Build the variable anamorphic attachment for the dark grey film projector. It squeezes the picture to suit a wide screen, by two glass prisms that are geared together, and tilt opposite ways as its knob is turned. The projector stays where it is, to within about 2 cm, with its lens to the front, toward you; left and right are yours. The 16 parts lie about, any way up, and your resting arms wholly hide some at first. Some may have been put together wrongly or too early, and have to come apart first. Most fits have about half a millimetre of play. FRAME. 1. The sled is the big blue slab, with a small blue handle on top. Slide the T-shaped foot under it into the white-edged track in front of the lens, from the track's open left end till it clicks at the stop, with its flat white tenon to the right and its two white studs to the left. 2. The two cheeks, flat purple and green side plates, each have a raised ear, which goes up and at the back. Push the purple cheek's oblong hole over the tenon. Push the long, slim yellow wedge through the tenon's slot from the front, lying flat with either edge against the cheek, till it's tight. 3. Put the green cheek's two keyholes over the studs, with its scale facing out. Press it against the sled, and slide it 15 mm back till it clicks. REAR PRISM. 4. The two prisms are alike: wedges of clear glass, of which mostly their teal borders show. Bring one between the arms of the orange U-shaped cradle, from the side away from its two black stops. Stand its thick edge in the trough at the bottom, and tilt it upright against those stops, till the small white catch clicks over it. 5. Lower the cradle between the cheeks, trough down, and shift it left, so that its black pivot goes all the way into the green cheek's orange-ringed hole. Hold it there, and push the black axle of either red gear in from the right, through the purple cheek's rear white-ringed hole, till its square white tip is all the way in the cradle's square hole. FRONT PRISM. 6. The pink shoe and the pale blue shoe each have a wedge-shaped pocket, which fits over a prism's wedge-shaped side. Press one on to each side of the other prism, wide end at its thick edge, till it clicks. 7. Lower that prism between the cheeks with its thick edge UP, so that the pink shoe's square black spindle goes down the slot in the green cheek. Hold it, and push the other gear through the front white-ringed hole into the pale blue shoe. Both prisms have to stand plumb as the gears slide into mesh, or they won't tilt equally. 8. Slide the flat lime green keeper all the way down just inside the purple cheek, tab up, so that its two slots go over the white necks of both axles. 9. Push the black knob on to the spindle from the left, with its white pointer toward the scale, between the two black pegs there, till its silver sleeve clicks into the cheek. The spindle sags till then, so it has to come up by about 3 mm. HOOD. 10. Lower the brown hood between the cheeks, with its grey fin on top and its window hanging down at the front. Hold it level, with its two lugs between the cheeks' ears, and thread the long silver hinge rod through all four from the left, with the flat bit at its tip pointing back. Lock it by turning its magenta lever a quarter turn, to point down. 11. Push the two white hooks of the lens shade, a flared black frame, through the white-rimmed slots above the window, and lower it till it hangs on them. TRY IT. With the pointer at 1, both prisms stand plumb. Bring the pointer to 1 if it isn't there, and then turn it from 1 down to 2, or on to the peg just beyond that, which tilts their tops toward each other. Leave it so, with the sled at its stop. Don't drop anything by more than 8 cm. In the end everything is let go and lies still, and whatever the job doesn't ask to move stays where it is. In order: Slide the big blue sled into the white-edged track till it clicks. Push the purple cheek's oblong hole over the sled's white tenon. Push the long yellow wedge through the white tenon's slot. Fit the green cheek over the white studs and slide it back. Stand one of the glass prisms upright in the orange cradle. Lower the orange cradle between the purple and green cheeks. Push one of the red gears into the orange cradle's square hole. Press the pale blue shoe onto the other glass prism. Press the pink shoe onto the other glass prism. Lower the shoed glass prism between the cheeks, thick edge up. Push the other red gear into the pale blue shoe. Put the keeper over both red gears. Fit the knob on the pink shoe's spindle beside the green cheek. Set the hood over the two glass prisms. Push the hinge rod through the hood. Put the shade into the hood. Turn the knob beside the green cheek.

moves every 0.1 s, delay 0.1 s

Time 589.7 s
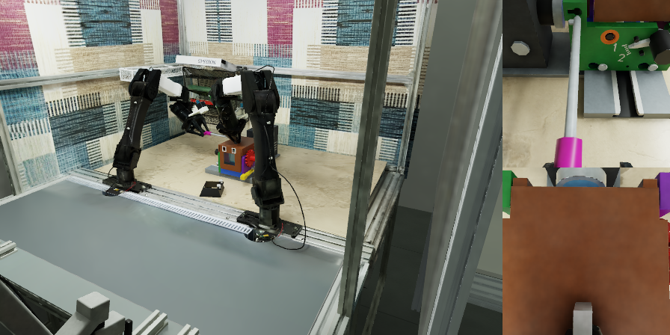C522 R489608584523588542588500452010 L452613626574552457450500413037

R502498504
R501498504
R501498504
R501498504
R501499503
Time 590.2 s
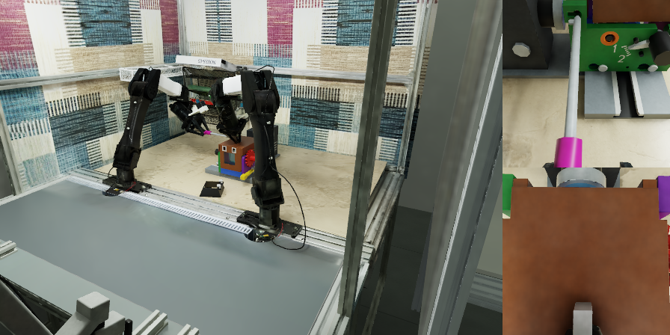C522 R490607585524587544588500452010 L452613626574552457450500413037

R498506496
R498506496
R498506496
R498506496
R498505496
R498505496
R498505496
R498505496
R498506496 L500500501499500500490
R498506496 L500499502499499500490
R498507495497501501490 L500499502
R498507495497501502490 L500499502
R498508494496501502490 L500499502
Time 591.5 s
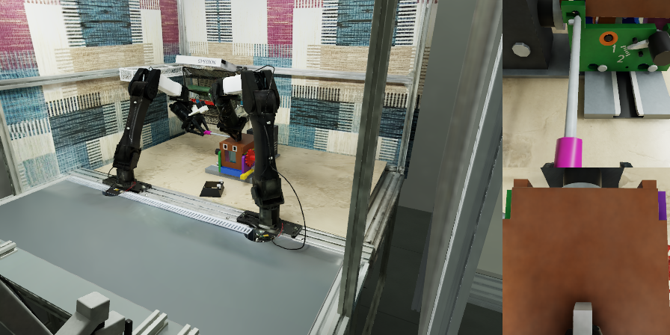C522 R490606586525586545587500452010 L452613626574552457450500413037

R498509493496501502490 L500499502
R497509494496500502490
R498509494496500502490
R498509494496500502491
R498509494496500502491
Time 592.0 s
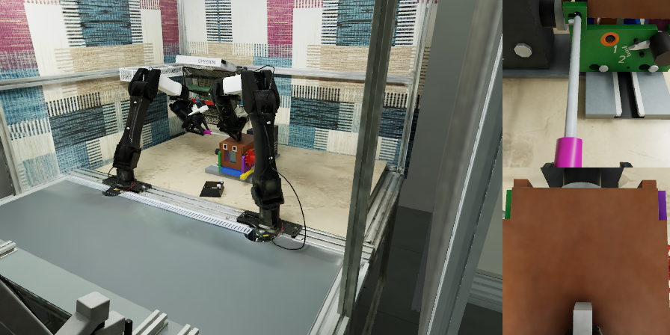C522 R490606586525586545587500451010 L453612627574552458450500413037

R498509494496500502491
R498509494496500502491
R498509494496500501491
R498508494496500501491
R498508494496500501491
R498507495496500501490
R498506495496499501491
R498505495497499501491
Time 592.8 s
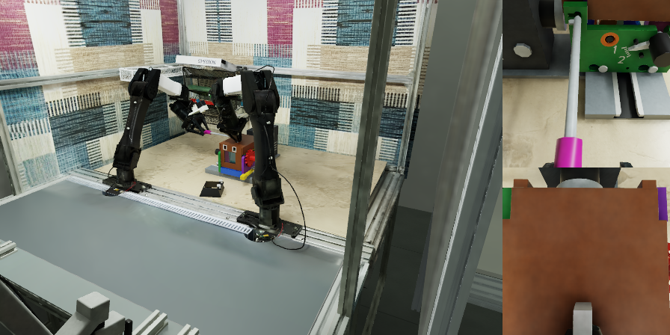C522 R490607586525586544587500450010 L453612627574552458450500413037

R498503496497499501491
R498502496497499501491
R498502496497499501491
R498502496497499501491
R498502496
R498502496
R499502496
R499501496
R499501496
R499501496
R499501496
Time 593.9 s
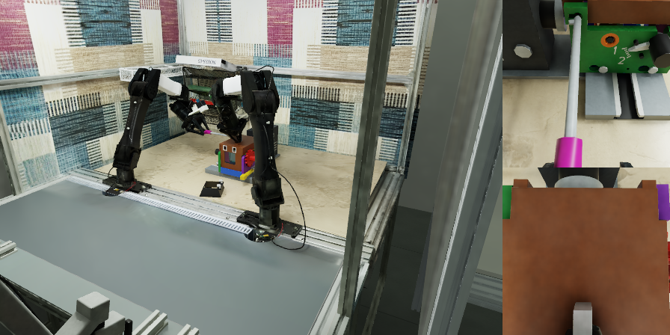C522 R490607586525587543586500450010 L453612627575551458451500413037

R499501497
R499501498
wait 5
R500500498
R500500497500499499491
R499500497
R499501496
R499501496
R500500496
R500501496
R500500496
R500501496
R500501497
R500501497
R500501497
R500501498
R500501498
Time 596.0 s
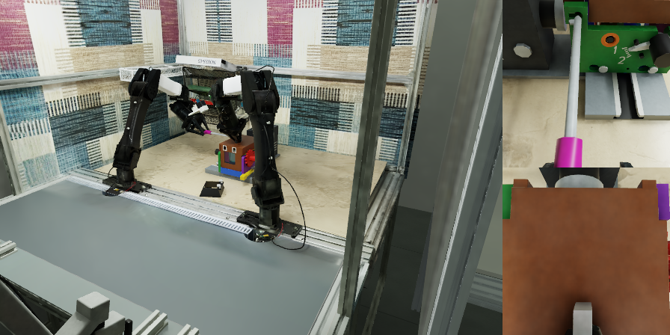C522 R490607585525586544587500450010 L453612627575551457451500413037

R501501498
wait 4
R500501498
R500502498
R500502498
R500502498
R500502499
R500502499
R500502499
R500502499
hold
R501502499
hold
R500502499
R500502499
hold
R501502499
L501500499
R500502499 L503500498500501499490
L504500497
R500502499 L504500497
L505501497
L505501497
L505501497
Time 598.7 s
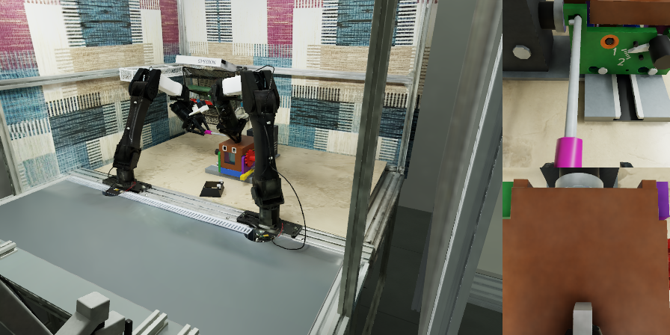C522 R490607585525586544587500450010 L453612626574551457450500413037

R501502499 L505501497
L505501496
R500502499 L505500496
L504500496
L503500496
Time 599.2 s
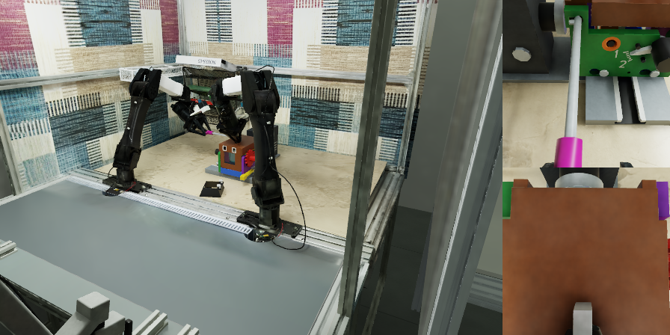C522 R490607585525586544587500450010 L455613626574551457450499413037

L502499497
L502499497
L501499497
L501499497
L501498497
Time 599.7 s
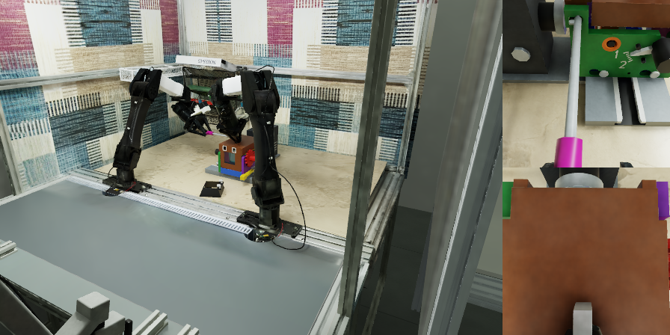C522 R490607585525586544587500450010 L455613626574551457450499413037

L501497498
L500497499
L499497500
R500502499 L499497500
L499497500
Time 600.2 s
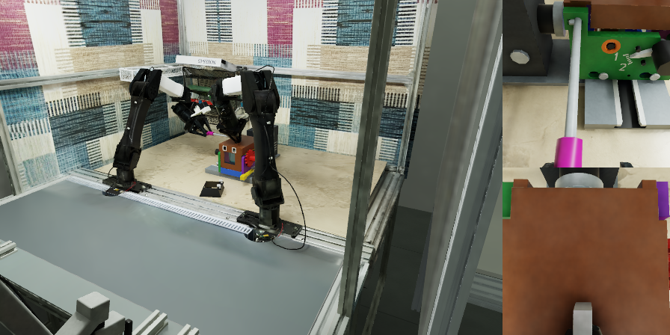C522 R490607585525586544587500450010 L456613625575550457450499413037

L499498500
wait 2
R500502499
hold
R500503499
R500503499
R500503498
R500503499
R500503499
R500503499
R500503499
R500503499
R500503499
R500503499
R500503499
R500503499
R500503499
R500503499
R500503499
R500503499 L502499498
R500503499 L504499497
R500503499 L506499496
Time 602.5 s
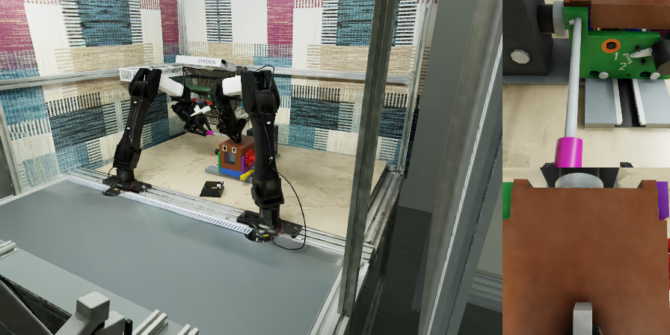C522 R490607585525586544587500450010 L455613625575551457450500413037

R500503499 L508500495
R500503499 L510500495
R500503499 L512500495
R500503499 L510500496
R500503499 L508500497
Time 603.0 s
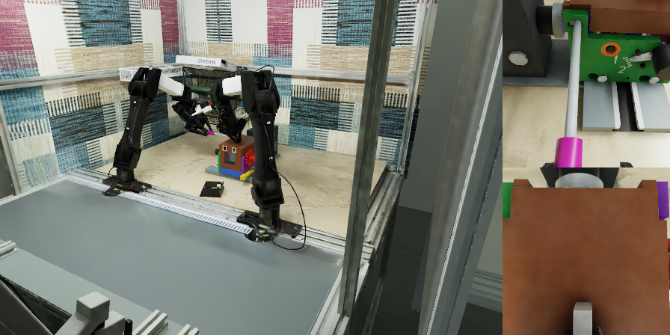C522 R490607585525586544587500450010 L457612624574552457451498413037

R500503499 L506501498
R500503499 L507501498501502498490
R500503499 L507501498502502497490
R500503499 L507501498502502497490
R500503499 L506501498501502498490
R500503499 L505501498
